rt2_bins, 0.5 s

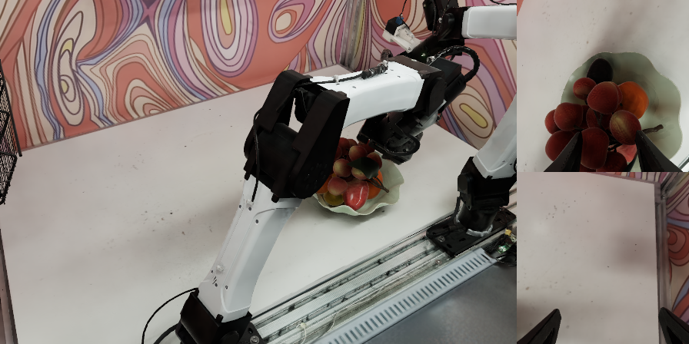R 367 -399 166, 65 0 -76, 13 -99 11, 94. L 172 -153 158, 56 -20 -80, -74 -56 -38, 49. Camera -301 385 659, 66 -38 -64, -50 -87 1

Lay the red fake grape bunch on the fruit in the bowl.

0 128 128 128 128 128 128 1 101 139 167 127 128 125 102
